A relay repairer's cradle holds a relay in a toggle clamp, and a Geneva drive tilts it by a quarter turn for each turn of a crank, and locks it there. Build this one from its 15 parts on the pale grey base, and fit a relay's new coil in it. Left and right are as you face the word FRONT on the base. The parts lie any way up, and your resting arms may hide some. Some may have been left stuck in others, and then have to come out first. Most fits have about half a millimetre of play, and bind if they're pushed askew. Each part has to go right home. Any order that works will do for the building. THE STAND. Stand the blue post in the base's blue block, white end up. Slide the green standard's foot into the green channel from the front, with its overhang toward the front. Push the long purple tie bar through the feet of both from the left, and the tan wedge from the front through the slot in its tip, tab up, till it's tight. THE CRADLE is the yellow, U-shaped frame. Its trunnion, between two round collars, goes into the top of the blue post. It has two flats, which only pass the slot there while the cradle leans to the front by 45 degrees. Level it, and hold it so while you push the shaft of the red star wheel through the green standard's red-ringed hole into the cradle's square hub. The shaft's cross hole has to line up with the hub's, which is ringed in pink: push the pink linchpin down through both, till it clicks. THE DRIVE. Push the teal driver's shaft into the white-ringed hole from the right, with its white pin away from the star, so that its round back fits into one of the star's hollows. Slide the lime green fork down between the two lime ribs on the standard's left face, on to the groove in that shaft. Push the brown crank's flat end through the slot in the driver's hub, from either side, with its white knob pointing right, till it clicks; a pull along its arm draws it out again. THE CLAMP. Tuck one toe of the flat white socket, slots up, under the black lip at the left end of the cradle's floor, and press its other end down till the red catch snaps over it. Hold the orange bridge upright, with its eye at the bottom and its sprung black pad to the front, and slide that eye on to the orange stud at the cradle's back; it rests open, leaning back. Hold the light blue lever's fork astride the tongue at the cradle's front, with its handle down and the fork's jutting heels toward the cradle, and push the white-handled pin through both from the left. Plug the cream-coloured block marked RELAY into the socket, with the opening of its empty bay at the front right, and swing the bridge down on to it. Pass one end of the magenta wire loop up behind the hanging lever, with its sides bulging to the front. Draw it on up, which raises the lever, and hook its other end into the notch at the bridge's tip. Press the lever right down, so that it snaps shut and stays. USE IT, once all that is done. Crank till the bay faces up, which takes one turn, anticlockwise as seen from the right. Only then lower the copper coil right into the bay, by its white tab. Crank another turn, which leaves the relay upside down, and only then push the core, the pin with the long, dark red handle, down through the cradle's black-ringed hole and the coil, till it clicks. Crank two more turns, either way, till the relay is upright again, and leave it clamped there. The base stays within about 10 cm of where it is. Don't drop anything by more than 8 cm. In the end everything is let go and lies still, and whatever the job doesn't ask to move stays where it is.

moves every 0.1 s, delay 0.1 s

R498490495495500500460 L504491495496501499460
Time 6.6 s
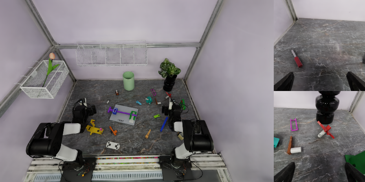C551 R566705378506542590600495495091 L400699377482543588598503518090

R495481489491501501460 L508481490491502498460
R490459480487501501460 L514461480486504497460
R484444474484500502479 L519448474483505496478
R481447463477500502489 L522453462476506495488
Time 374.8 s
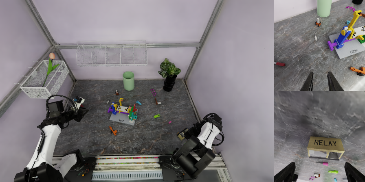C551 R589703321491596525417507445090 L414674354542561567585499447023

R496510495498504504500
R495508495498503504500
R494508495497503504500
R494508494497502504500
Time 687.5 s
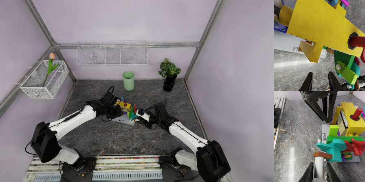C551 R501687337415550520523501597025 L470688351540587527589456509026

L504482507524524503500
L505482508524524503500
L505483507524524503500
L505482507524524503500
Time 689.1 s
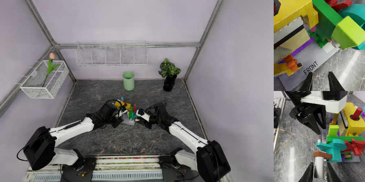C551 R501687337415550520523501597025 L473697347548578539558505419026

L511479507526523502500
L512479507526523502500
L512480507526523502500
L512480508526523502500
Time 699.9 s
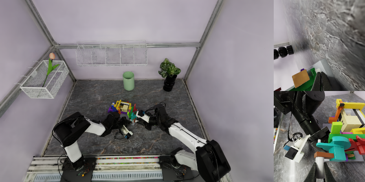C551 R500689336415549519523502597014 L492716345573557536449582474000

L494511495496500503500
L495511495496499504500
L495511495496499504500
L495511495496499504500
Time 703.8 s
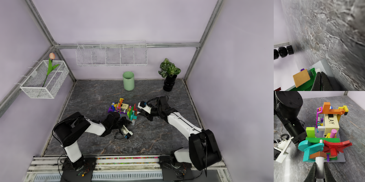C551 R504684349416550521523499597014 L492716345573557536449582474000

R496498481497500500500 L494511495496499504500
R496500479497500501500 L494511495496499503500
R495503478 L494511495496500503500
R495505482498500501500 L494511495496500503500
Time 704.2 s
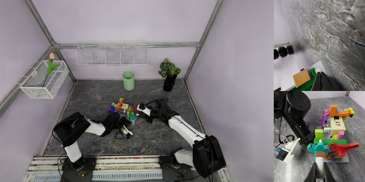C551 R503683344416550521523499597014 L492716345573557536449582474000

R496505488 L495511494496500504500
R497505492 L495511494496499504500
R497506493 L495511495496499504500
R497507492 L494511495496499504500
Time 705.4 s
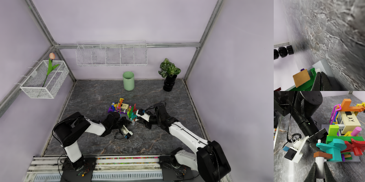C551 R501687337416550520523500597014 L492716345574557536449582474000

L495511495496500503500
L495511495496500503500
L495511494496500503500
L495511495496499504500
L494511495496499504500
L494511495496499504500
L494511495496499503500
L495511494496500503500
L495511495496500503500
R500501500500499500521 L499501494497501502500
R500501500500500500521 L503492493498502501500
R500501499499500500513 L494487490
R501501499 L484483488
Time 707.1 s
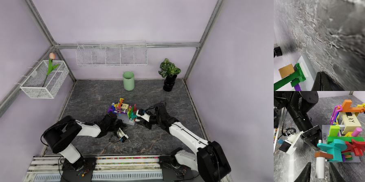C551 R502687336415549520523501597034 L482719337566569530440572465000

R526478488 L497442507510503489500
R525475487 L497443506511503488500
R523475485498497500500 L496446505510504489500
R523476484497497500500 L495447504510504489500
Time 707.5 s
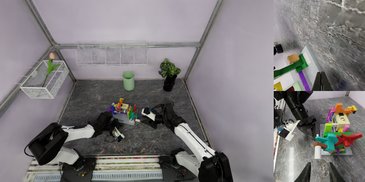C551 R510680336416549522525499597034 L475711336566569530441572463000

R523477483497497500500 L498446506512504489500
R523476483497497500500 L501445508513504488500
R517482484497497500500 L507452510513504488500
R512488485497497500500 L511457512513503488500
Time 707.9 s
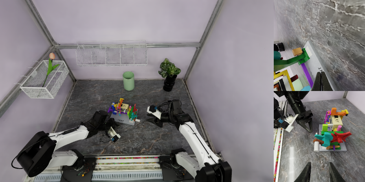C551 R517672335416549523526499597034 L470706334566570529441571463000

R508493486497497500500 L515459515514503488500
R508493490 L516458517515502488500
R507492492 L516457517516502487500
R504493493 L516457518516502487500
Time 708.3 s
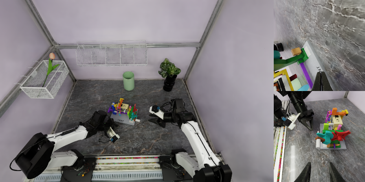C551 R520670333416550521524499597034 L469706333566570528440571462000

R502496493 L516457518516502487500
R501497494 L516457517516502487500
R501496495 L516460517515502488500
R501496496 L514467515512502490500
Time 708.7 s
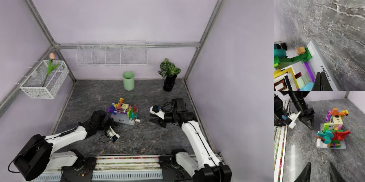C551 R520670332416550521523499597034 L470703334568567530443574465000

R501497496 L511476513509501493500
R501498497 L508483511507501495500
L505489508505500497500
L502494505503500498500
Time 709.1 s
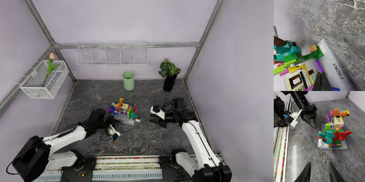C551 R520669331415550519523501597034 L473697337573560534447580472000

L500498503
L500500501
hold
L499502500
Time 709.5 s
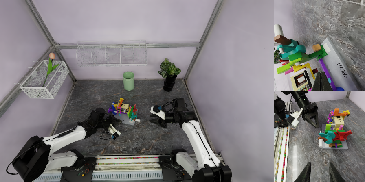C551 R520669331415550519523501597034 L474695338574558535449582474000

L499502500
L499502500
L499502500
L499502500
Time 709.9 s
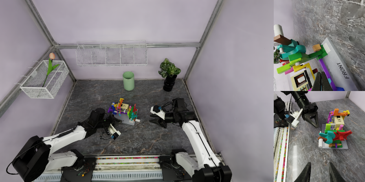C551 R520669331415550519523501597034 L474695338574558535449582474000

L499502500
L499502499
L499502499
L499502499
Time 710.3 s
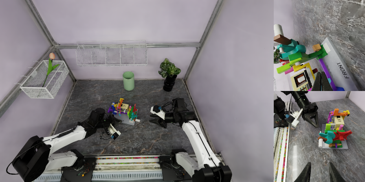C551 R520669331415550519523501597034 L474695338574558535449582474000

L499502499
hold
L499502499
hold
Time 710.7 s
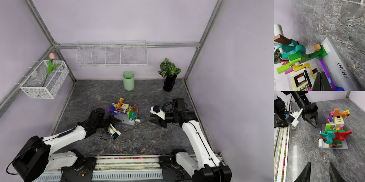C551 R520669331415550519523501597034 L474695338574558535449582474000

done
